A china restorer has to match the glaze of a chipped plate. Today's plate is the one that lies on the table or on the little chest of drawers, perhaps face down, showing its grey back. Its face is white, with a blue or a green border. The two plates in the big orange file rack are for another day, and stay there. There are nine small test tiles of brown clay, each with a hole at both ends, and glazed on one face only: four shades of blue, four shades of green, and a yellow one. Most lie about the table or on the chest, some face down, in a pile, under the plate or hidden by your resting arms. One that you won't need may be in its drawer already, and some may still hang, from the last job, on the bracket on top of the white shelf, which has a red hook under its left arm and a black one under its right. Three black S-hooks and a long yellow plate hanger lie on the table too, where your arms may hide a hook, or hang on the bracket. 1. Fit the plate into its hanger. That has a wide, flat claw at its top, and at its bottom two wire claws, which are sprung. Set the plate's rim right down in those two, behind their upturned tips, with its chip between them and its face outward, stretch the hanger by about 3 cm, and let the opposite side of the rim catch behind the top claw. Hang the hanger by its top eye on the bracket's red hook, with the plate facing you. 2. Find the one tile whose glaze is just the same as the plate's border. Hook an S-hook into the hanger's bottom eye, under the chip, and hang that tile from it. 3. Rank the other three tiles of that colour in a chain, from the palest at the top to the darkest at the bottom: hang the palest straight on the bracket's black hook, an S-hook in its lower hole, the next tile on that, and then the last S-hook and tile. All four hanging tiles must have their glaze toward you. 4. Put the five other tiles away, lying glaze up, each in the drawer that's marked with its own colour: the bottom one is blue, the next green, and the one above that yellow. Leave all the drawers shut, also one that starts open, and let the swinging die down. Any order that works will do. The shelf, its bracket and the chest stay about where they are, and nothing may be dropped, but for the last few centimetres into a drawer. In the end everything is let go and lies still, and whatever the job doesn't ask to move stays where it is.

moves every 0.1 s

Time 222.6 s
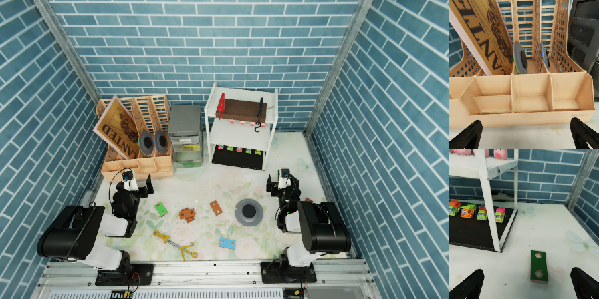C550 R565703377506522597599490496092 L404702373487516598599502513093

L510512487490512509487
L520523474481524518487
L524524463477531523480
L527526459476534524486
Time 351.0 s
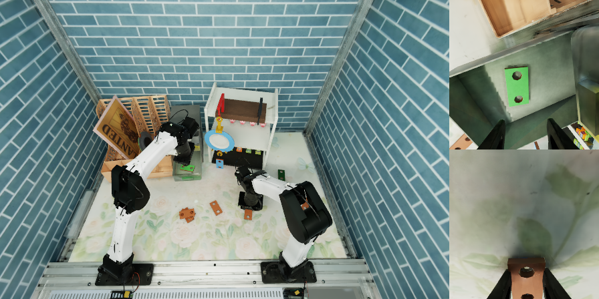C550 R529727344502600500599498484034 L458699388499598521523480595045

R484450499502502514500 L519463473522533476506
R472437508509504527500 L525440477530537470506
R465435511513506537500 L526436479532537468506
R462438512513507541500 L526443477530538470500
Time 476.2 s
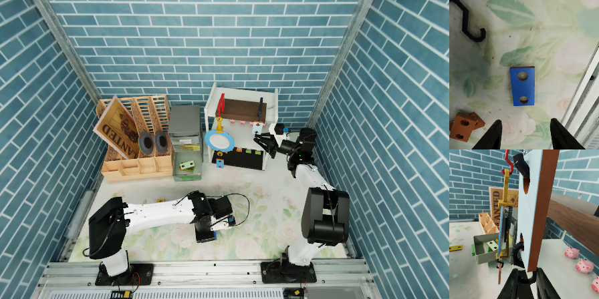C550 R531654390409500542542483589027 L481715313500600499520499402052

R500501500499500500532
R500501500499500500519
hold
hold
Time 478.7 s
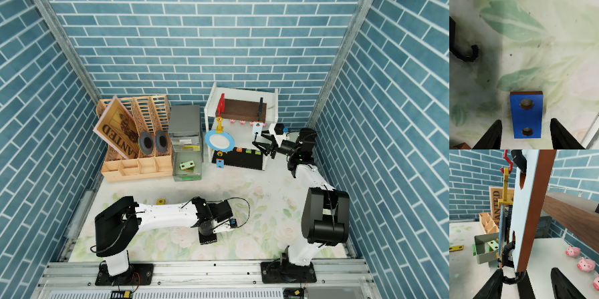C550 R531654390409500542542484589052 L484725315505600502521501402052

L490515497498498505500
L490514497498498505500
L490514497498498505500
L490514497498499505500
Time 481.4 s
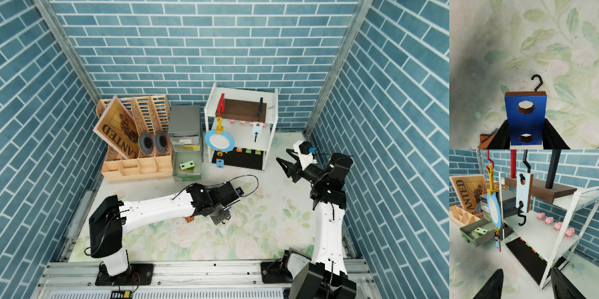C550 R553650365436514576575490565052 L497704333520592533554517418034

R535529457475532500500 L546427563530470469500
R531524465479527500500 L544430563530470470500
R528515471483523500500 L544432562530470471500
R517508482489515500500 L541432561530470471500
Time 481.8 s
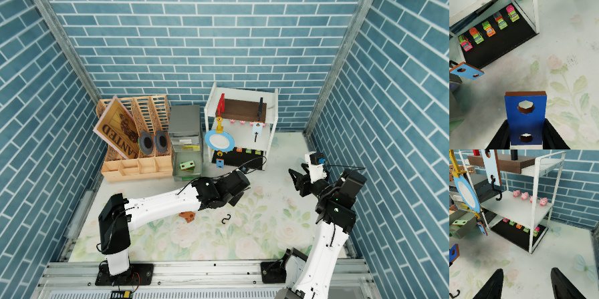C550 R565653352464530589593498538052 L512686354528570566581519445034

R508507489493508500500 L539429558530470471500
R501508495495503501500 L536430552528472472500
R500505497497501500500 L533432547527474473500
R500503498 L528442538523478476500
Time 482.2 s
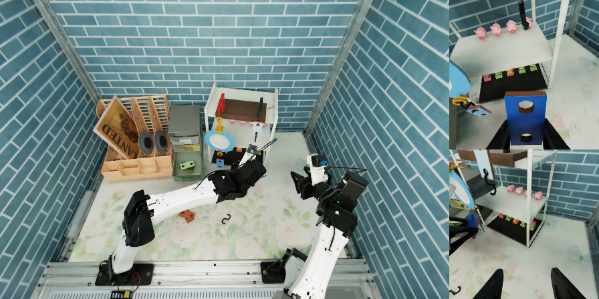C550 R566654350468533589594499534052 L524671371521545587595510471034

R500501498 L524450531519482480500
L514463518513488486500
L505472508509493490500
L499479501506496494500
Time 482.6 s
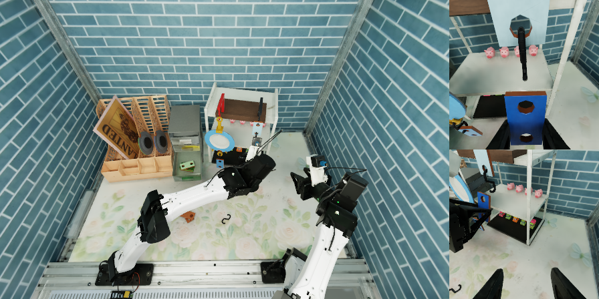C550 R566655350468534588594499534052 L529665378516534593598503482034

L500480500505497494500
L500482499504498495500
L501483499504498495500
L501484499504499495500
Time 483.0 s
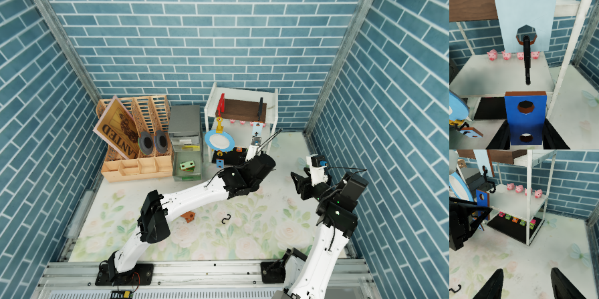C550 R566655350468534589594499534052 L529664378514532594599502484034

L502486498503499496500
L501488499502500497500
L500491499
L499494500
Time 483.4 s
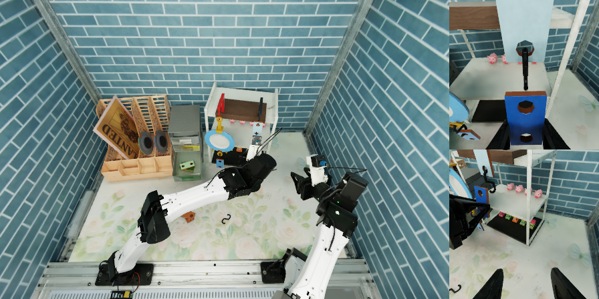C550 R566655350469534589594499534052 L530662378515529595599499485034

L499496500
L499496500
L499496500
L499497500
L499498500
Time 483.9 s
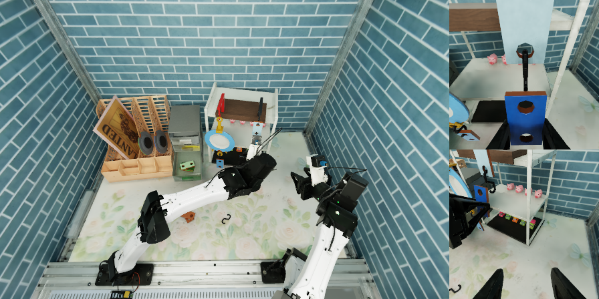C550 R566655350469534589594499534052 L530661378515529595599499485034

L499498500
L499498500
L499498500
L499498500
hold
L499498500
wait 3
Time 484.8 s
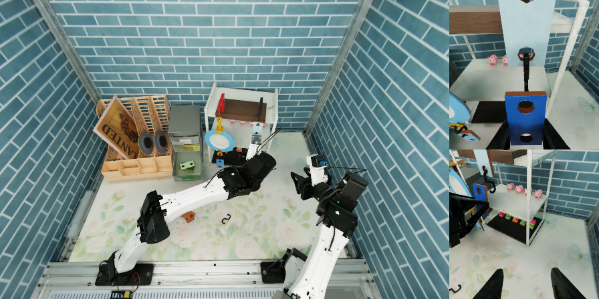C550 R566655350469534589594499534052 L530661378515529595599498485034

hold
hold
L502503507500497500500
L504504514500494500500
L505507513500495500500
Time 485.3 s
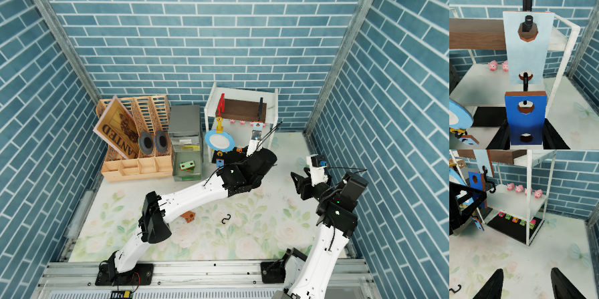C550 R566655350469534589594499534052 L530653379516525595599494485034

L504526510498496504500
L501542511495496509500
L503542514496497509500
L503539517497497508500
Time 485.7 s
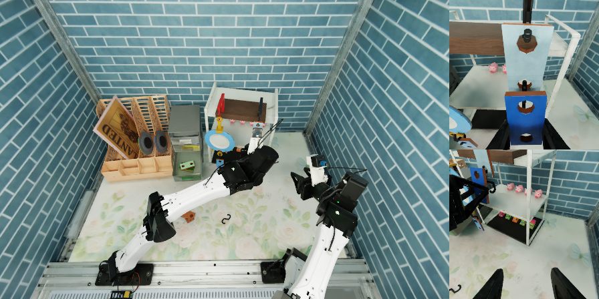C550 R566655350469534589594499534052 L531654380514526595599495487034

L503535518497497506500
L504531518498498505500
L505529517498499505500
L506532516497499505500
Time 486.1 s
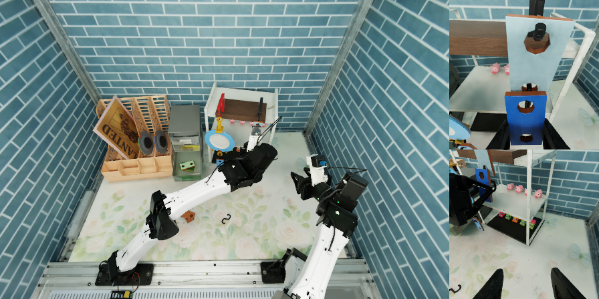C550 R566655350469534589594499534052 L530655384513526596599495488034

L507532516497499505500
L507532513497500505500
L506533510497500506500
L506532508497500506500
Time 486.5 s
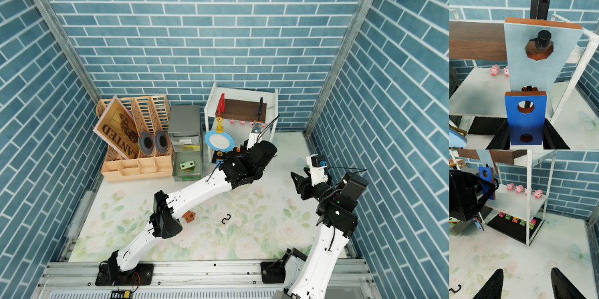C550 R566655350469534589594499534052 L530655386512526596599494489034

L506533505497500505500
L507534504497500505500
L507535503497500505500
L507532502498500504500
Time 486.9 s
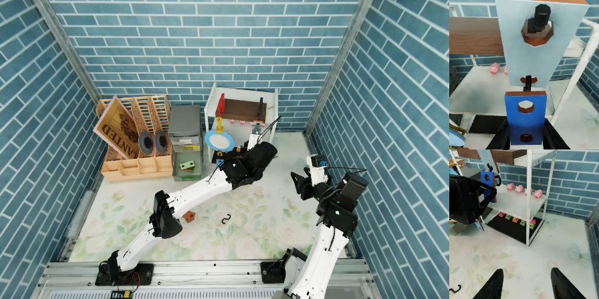C550 R566655350469534589594499534052 L530657386512527596599496489034

L507529501498500503500
L506525500
L504517500
L503515501
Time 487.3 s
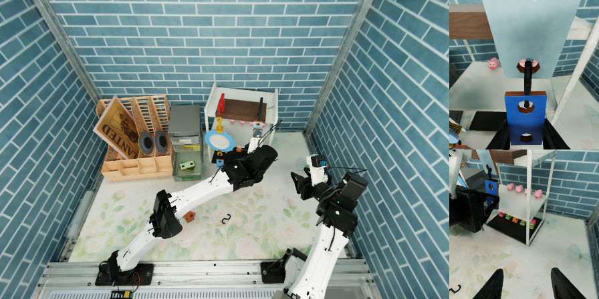C550 R566655350469534589594499534052 L531662386511529595599499489034

L503511501
L503508501
L503508501
L502508501
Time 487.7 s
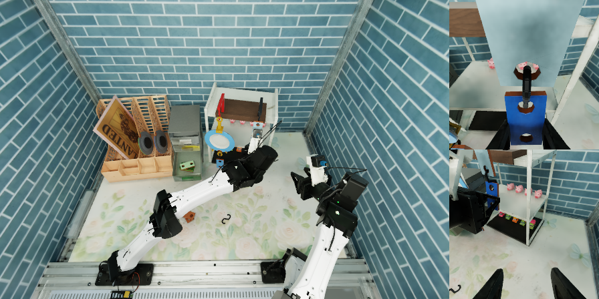C550 R566655350469534589594499534052 L531662387511529595599499489034

L502508500
L502508500
L501505500
L501503500
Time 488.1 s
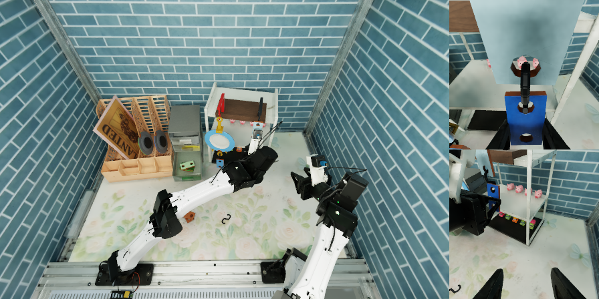C550 R566655350469534589594499534052 L531663387511529595599498489034

L501503500
L500504500
L500504500
L500504500
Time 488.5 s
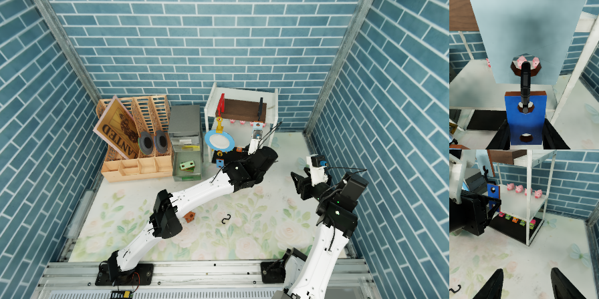C550 R566655350469534589594499534052 L531664387511529595599498489034

L500502500
hold
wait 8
L501502500500500501518
L501501500500500501518
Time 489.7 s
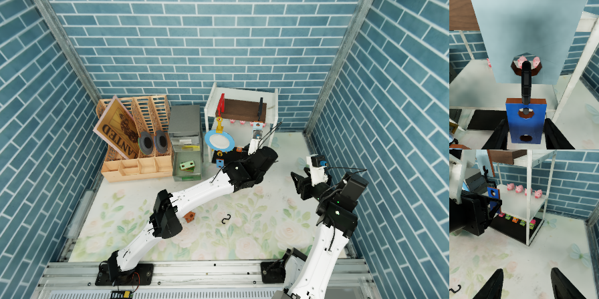C550 R566655350469534589594499534052 L531664387511528595599498489045

L501501500500500501512
L501502500
L501504500
L501506500
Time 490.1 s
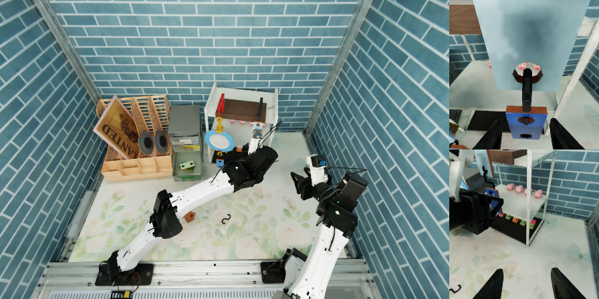C550 R566655350469534589594499534052 L531663387511528595599498489051

L501505500
L500503500
L500502500
hold
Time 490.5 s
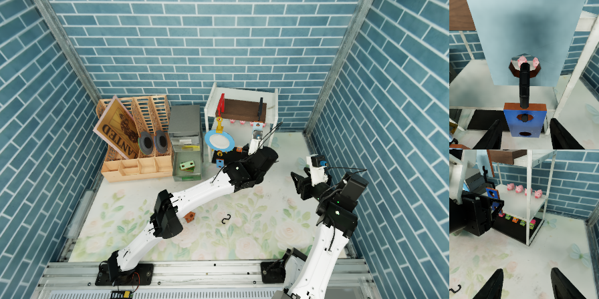C550 R566655350469534589594499534052 L531664387511529595599498489051

hold
L497500482498501500500
L494500465497501501500
L485513448486506505500
L477510441478509504500
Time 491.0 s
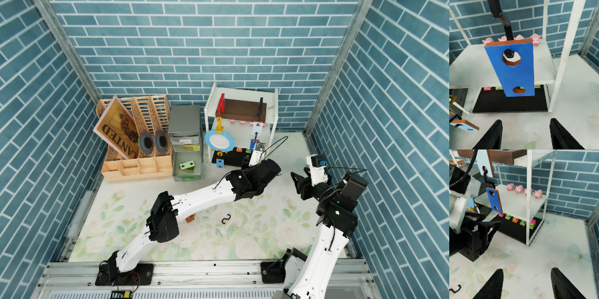C550 R566655350469534589594499534052 L531675376511539591598508485051

L467513447471511505495
L462524453466512507495
L462540454463513510491
L463551452461515513493
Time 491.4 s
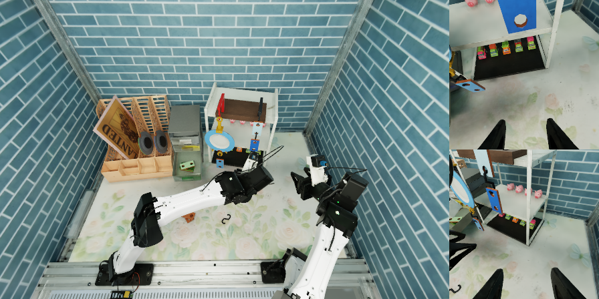C550 R566655350469534589594499534052 L523680362517562577595510472044

L463553451460515514500
L463548449460515513500
L463543449460515512500
L463540448461515512500
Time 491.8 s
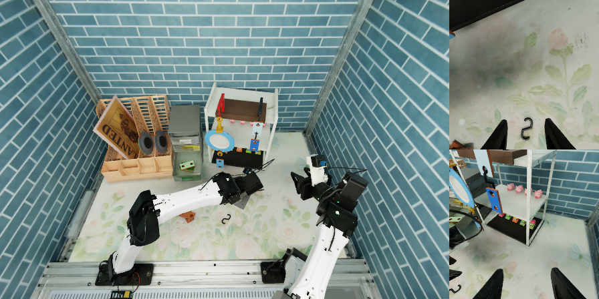C550 R566655350469534589594499534052 L512702346511591541587511453040

L466534452464514510500
L469530455467513510500
L473526462472510508500
L476525468476508508500
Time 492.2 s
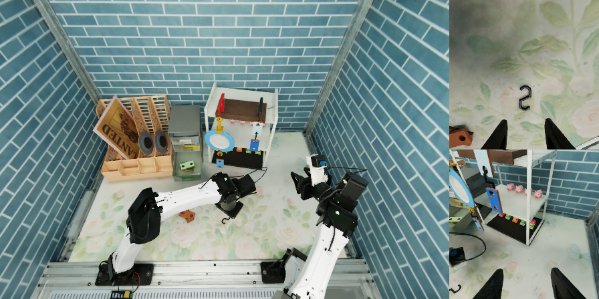C550 R566655350469534589594499534052 L504711334505599513580503441040

L480519477482505507500
L485512485488502505500
L489505491492500503500
L490502494494500502500
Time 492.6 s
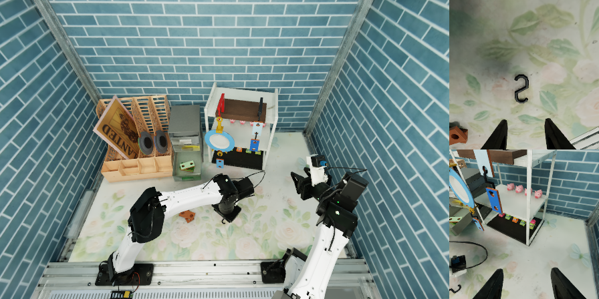C550 R566655350469534589594499534052 L502715331502600504578501437040

L491501496495499502500
L490501496495499502500
L491501497496499502500
L494501497498499502500
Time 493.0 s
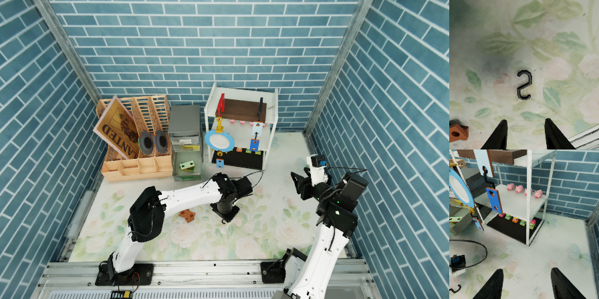C550 R566655350468534589594499534052 L500715330500600501578500438040

L498499498
hold
hold
L501498500
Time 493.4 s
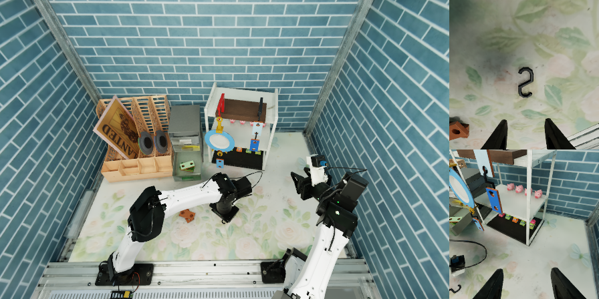C550 R566655350469534589594499534052 L499715330499600500578500438040

L502498500
L501498500
L501498501
L501498501
L501498501
L501498501
hold
L504510501501501498500
L505518501501501497500
L506525502502502496500
L505524502501502497500
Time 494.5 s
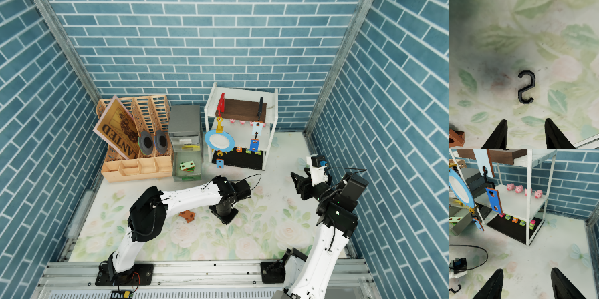C550 R566655350469534589594499534052 L499720329500600500578500438040

L507519503502502497500
L506516503501502497500
L504517501
L501518500
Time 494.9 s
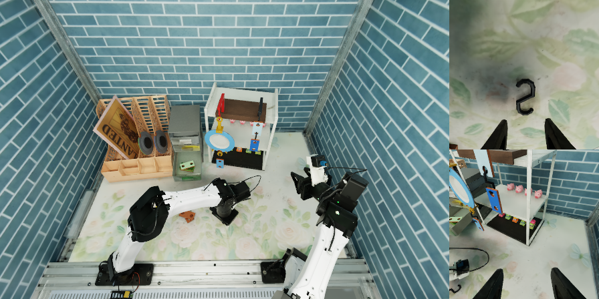C550 R566655350468534589594499534052 L500723330502600501578499438040

L501515500
L500515500
L500516499500502501500
L499516498
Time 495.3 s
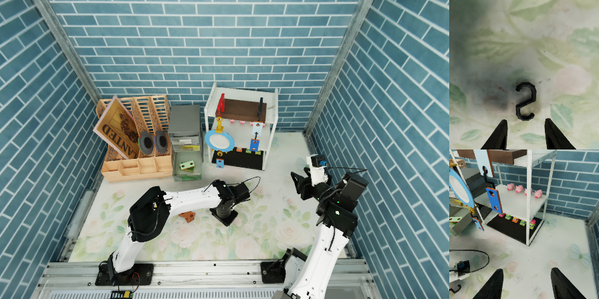C550 R566655350468534589594499534052 L500725330502600501578499438040

L499514499
L500513499
L500511499
L500511499
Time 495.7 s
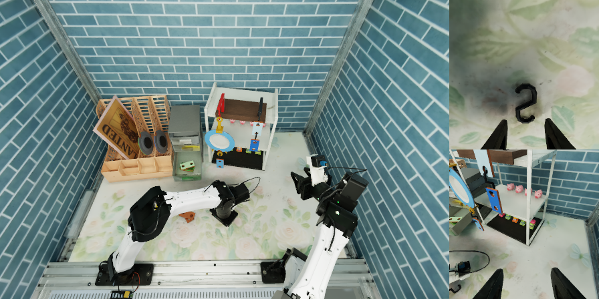C550 R566655350469534589594499534052 L500726330502600501578499438040

L500510499
L500510499
L499509498499501502495
L499506498499501501495
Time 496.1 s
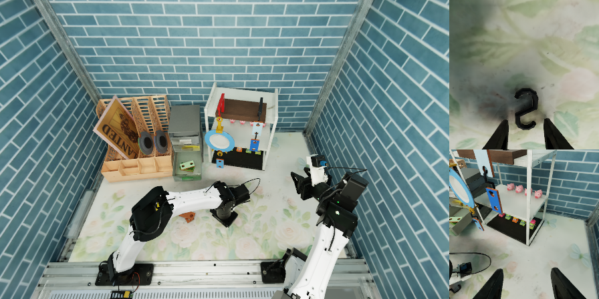C550 R566655350468534589594499534052 L499728330501600501578500437037

L500502499499501500491
L501500499500500500491
L501499500500500500491
L501499500500500500491
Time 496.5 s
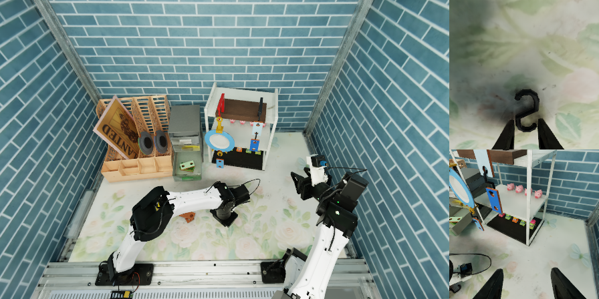C550 R566655350469534589594499534052 L499729330501600501577500437024

L501499500500500500491
L500499500500500500491
L501499500500500500491
L501500500500500500495
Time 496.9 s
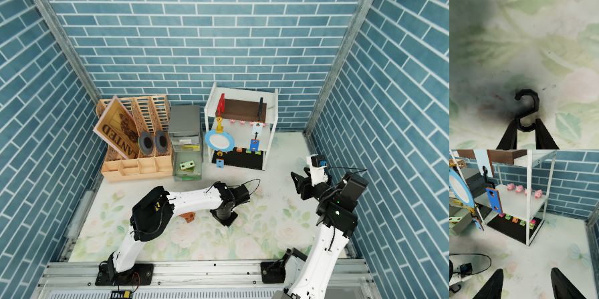C550 R566655350469534589594499534052 L499729330501600501577500437021

L501499500500500500495
L501499500500500500495
L500499500500500500506
hold
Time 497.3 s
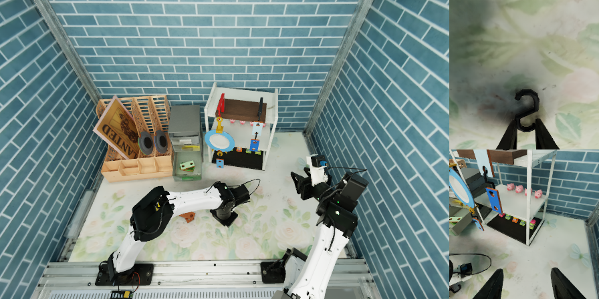C550 R566655350468534589594499534052 L499729330501600501577500437021

hold
R484494503513492494500 L500482499499500499500
R468488506525483488500 L499465497497500499500
R455490506533477484495 L500448501494496486500
R450488505536475483495 L499438505490492474500
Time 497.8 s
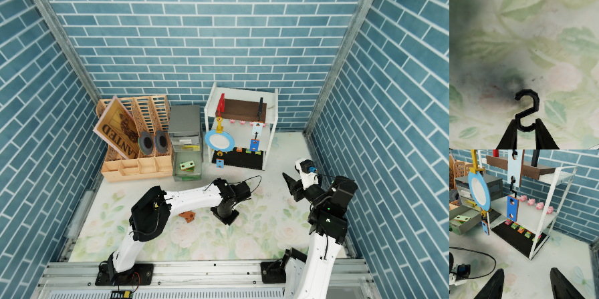C550 R556654350456519588586480547049 L500722329505600497578494438021

R452487504538476482492 L493432508488489465500
R453488504538476483495 L492429514487486460500
R454488502540477482495 L494433512487487458500
R453487501541477482500 L497436509487488458500
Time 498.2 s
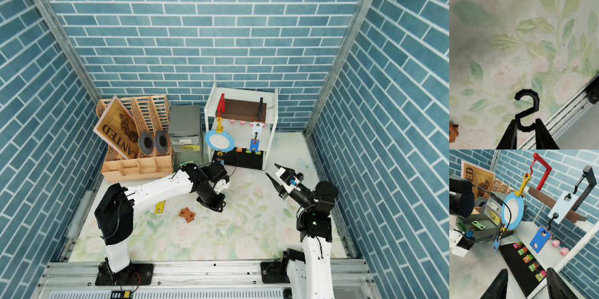C550 R540653351434499575566451557042 L495703333539591488579460453021

R453491501541478482500 L499436508487488457500
R453493500541478483500 L499432510487488456500
R454496499540478483500 L498428512488488454500
R454498498540478483500 L497425513489488454500
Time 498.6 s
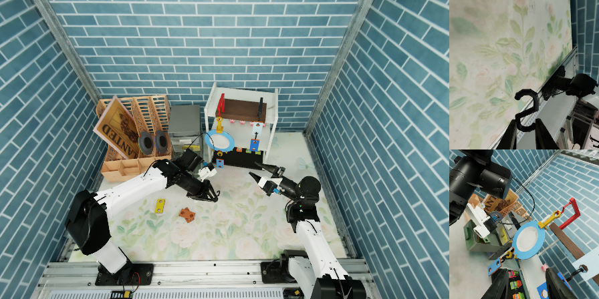C550 R526653353417490554543427552041 L492690336568572487567431471021

R454500498539477484500 L496423513490489453500
R453497498540477484500 L495419513491489453500
R453496499540476485500 L492418511492490454500
R453500498538476485500 L489416510493490454500
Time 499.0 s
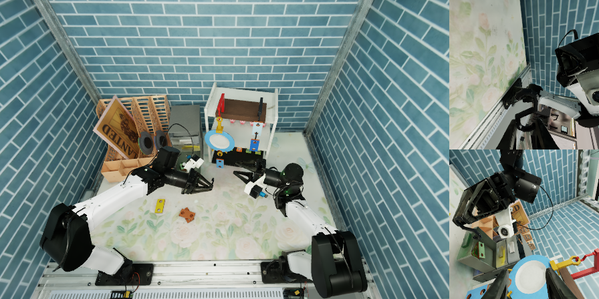C550 R510654354404490526518407533041 L490674341592539494538408493021

R456501500534478486500 L487428507495492460500
R458501501529480487500 L486438505496492465500
R472505501518487491500 L489451502500495475500
R485513500507493494500 L492458499505498482500
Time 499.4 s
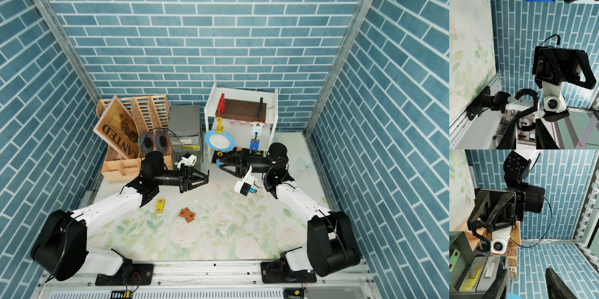C550 R496649354400496500504400497041 L487662344600509503509401509021

R495519500498498496500 L494463496508500488500
R497516501496500497500 L493472495508500492500
R498514502495501498500 L493480495507500494500
R498512502495501498500 L493482495508500495500
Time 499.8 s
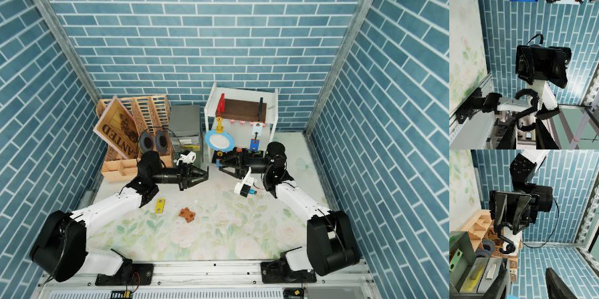C550 R496651353400498499502400496041 L487657344600503503503400507021

R498511502495501498500 L494485496507500496500
R498509501496500499500 L496490497506500497500
R498506501 L498496499503500498500
R499504501
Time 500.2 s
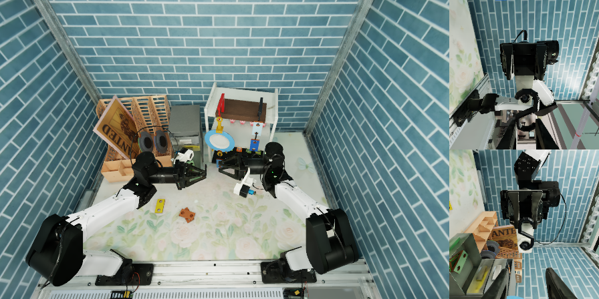C550 R495654354400499498501400499041 L486654343600499503499400501021

hold
L500502501
R500498500 L501502501
R500498500 L501502501
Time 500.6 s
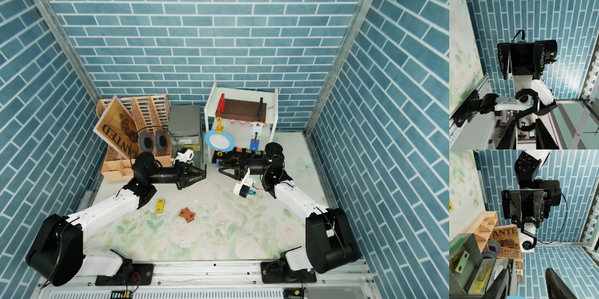C550 R495654354400499498501400500041 L485653343600499503499400501021

R500498500 L501502501
L500502501
L500502501
L500502501
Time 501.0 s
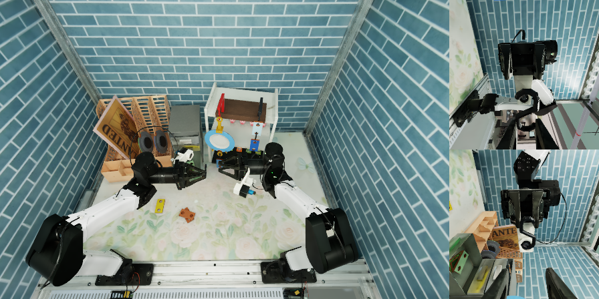C550 R495654354400499498501400500041 L485653343600499503499400501021

L500502501
R491499501 L501502501
R483498502 L501502501
R478498503500501500500 L500502501
R485495506 L500502501
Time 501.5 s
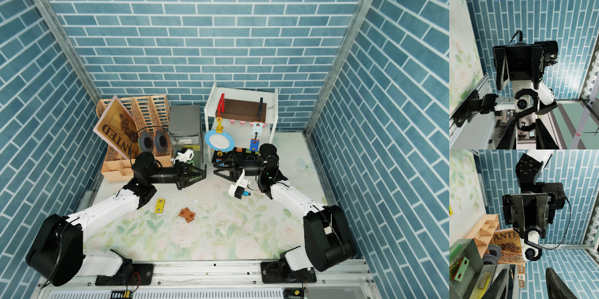C550 R491655353400500497500400502041 L485653343600499503499400501021

R489492507502503500500 L500502501
R490491506502502500500 L500502501
R489492505
R491495504
